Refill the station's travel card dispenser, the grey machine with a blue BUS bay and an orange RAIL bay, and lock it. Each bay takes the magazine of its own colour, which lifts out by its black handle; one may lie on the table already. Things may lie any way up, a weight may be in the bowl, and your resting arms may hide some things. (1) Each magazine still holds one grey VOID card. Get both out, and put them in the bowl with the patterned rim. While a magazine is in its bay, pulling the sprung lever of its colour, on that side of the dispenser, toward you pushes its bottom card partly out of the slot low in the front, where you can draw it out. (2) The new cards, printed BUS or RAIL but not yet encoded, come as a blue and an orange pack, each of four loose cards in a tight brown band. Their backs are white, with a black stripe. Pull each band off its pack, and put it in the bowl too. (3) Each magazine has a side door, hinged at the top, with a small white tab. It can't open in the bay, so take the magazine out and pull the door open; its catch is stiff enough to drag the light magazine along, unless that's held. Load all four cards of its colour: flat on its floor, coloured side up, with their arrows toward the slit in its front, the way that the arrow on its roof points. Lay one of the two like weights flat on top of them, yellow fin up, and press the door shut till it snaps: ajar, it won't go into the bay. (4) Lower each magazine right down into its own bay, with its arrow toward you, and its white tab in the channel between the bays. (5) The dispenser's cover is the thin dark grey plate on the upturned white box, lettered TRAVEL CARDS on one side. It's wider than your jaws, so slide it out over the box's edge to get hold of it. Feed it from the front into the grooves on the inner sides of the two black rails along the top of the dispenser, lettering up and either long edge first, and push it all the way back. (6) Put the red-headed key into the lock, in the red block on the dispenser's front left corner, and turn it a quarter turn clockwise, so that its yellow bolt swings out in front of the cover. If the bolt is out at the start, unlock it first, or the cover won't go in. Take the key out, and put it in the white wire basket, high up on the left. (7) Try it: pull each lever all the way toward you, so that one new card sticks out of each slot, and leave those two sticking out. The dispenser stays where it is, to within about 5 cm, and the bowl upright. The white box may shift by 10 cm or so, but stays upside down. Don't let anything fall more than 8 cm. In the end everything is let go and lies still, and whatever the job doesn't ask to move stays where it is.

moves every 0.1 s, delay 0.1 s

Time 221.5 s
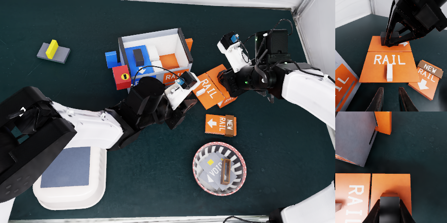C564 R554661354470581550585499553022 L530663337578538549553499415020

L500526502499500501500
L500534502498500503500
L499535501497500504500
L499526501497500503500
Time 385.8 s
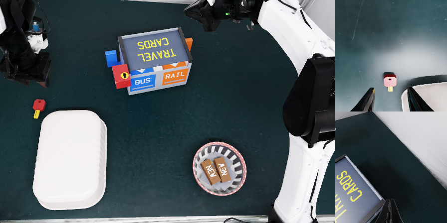C564 R525636388430558541550499587000 L428666345502600493600498493046

L497504477490498502500
L497503478490499502500
L497503480491499502500
L498502485493499501500
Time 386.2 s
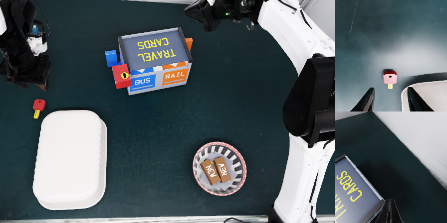C564 R525636388430558541550499587000 L428667342501599488600499495046

L499502491495500501500
L500501495
hold
hold
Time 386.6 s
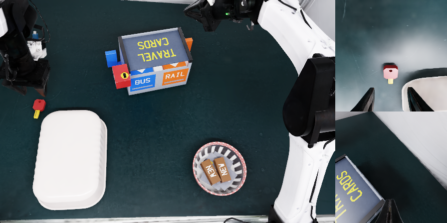C564 R525636388430558541550499587000 L428667339500599483600499495046

L500499502
L500499502
L501499502
L501499502
L500499502
L500499502
L500499502
L500499502
L500499502
L500499502
L501499502
L500499502
L500499502
L500507501
L500514500
L500514499
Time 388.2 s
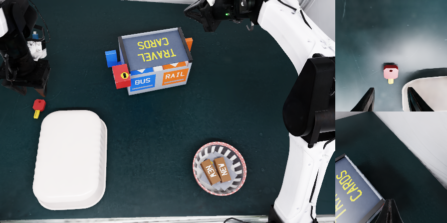C564 R525636388430558541550499587000 L428668340500599484600499495046

L500517497
L500517498501500500500
L500518497
L500516497
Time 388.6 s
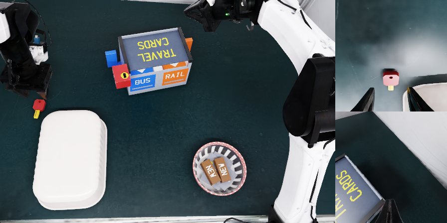C564 R525636388430558541550499587000 L428672339500599484600499495046

L500513499
L500513499
L500514497
L500514496
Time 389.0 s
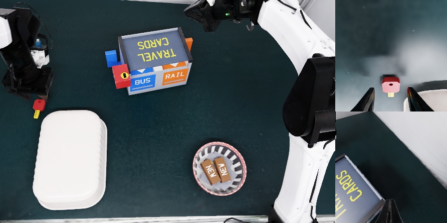C564 R525636388430558541550499587000 L428675339500599486600499495046

L500513496
L500511496
L500509496
L499508495
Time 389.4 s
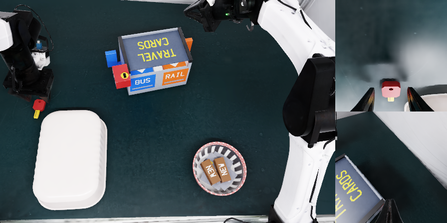C564 R525636388430558541550499587000 L428676339500599487600499495046

L499508495
L499506495
L500504497
L500501499499500500460
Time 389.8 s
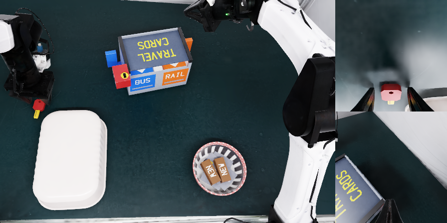C564 R525636388430558541550499587000 L428678338500599485600499495046

L500500500500500500460
L500499500500500499473
L500500500500500499473
L500500500500500499473
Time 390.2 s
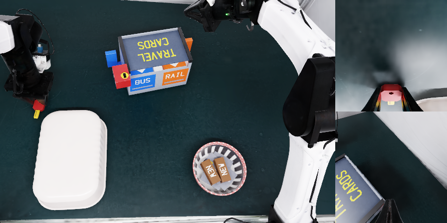C564 R525636388430558541550499587000 L428678338500599485600499495028

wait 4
L500487500
L500474500
L509460501505503496490
L519449503510507493490
L528446502515510488490
L532445503518512486490
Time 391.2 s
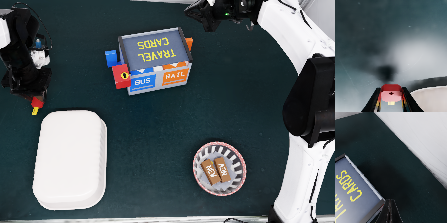C564 R525636388430558541550499587000 L429669339504599490600495492028

L536452501519514484490
L537458504520515483490
L537462506521515482490
L537461508522515482490
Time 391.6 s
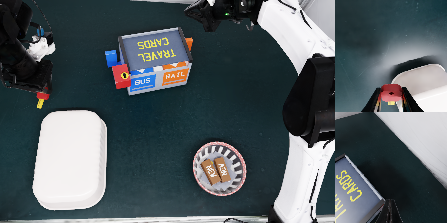C564 R525636388430558541550499587000 L438659338517598504596484478028

L538460509524516481490
L538459510525516481490
L538460509525516481490
L538460510525516481490
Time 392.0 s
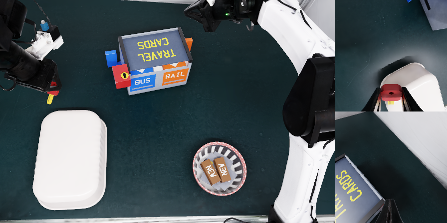C564 R525636388430558541550499587000 L446652338533593517589475463028

L538461509526517481490
L538460509526517481490
L538460509527517480490
L538458509528518480490
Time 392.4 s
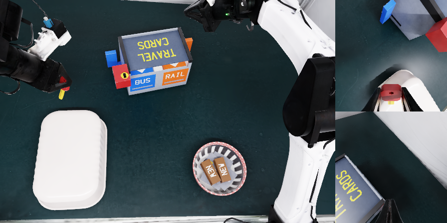C564 R525636388430558541550499587000 L454647339549583527580471447028

L539459508528518480490
L539457507529518480490
L538458507528518481490
L537457506528517481490
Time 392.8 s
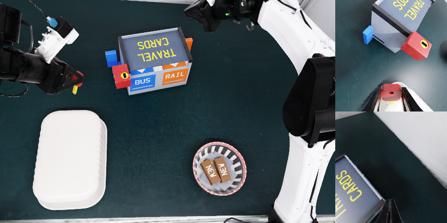C564 R525636388430558541550499587000 L463642340566567534565471430028

L534458506527516483490
L532459504525515484490
L528460503523513485490
L525461502522512486490
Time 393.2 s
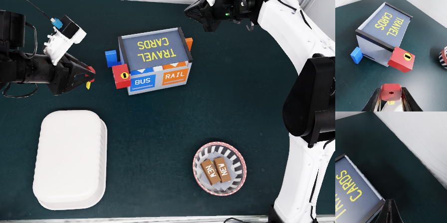C564 R525636388430558541550499587000 L469639341576555536556474421028

L523464501520511488490
L523465500519510488490
L523466500518510489490
L522469499517510489490
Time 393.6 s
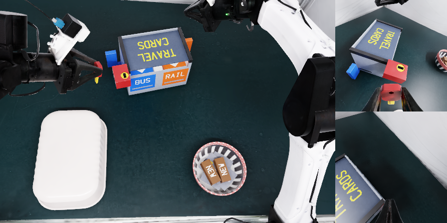C564 R525636388430558541550499587000 L473636342582545536548480415028

L522469499516510489490
L522472498515510489490
L522475498514510489490
L522478498513510489490
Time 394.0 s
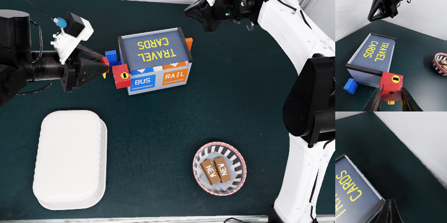C564 R525636388430558541550499587000 L477632342587535535541487410028

L521479498513510489490
L522478497514510489490
L522477497514510489490
L522477496514510490490
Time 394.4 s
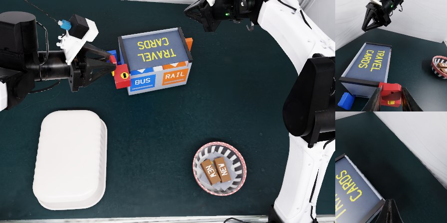C564 R525636388430558541550499587000 L482631342591526531535491407028

L518482497512508491490
L514487496510507493490
L510491496509505494490
L508492496507505495490
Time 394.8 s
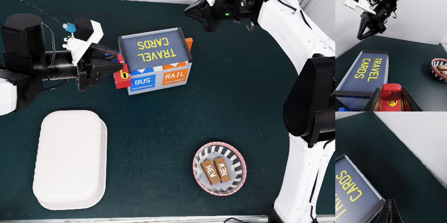C564 R525636388430558541550499587000 L485631343594520529530496405028

L508493495506504496490
L507494496506504496490
L507495495505504496490
L507494496505504497490
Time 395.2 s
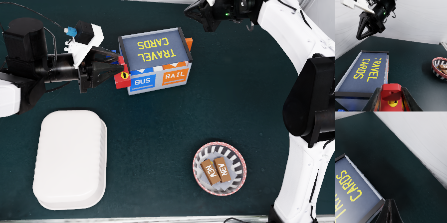C564 R525636388430558541550499587000 L485633343594519529530497405028

L506492496504503497490
L506491496504503497490
L506491496504503498490
L505491496504503498490
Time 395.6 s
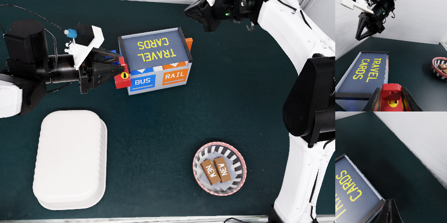C564 R525636388430558541550499587000 L486633343594518528529498404028

L505491496503503498490
L505491496503502498490
L504492497503502498490
L502494498
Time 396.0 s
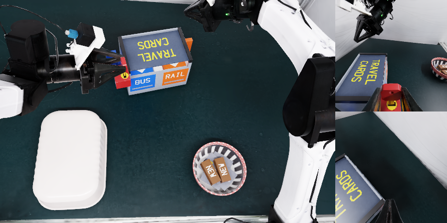C564 R525636388430558541550499587000 L487632342595516527527500404028

L500496499
L499498500
hold
hold
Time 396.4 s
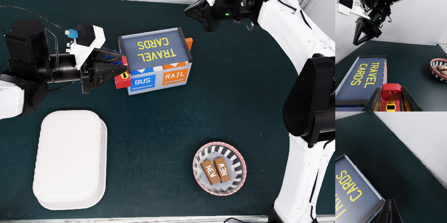C564 R525636388430558541550499587000 L487631342595515526526500404028

hold
L496501500
L492503500500499501490
L493504500
L495504501
L496503501
L497504501500500501490
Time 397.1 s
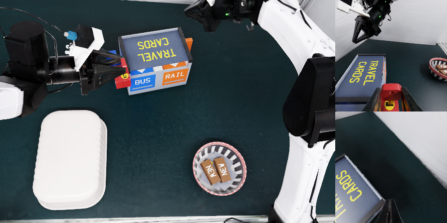C564 R525636388430558541550499587000 L487632341595516526526499404028

L497506501
L497507501499499502490
L497510501
L498512502498499502490
L499514502497499502490
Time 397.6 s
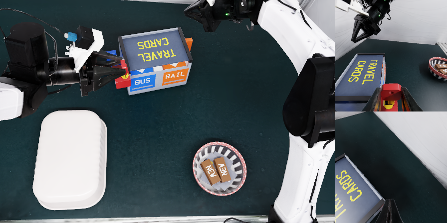C564 R525636388430558541550499587000 L486633341595516525526498403028

L500516502497499502490
L500517502497499503490
L500520502496499503490
L499522502496499503490
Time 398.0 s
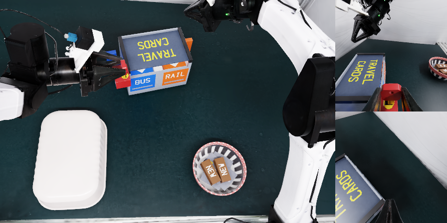C564 R525636388430558541550499587000 L486633341595516525526499403028

L499524503497498502490
L499525503497498502490
L498525503496498503490
L497525504494497503490
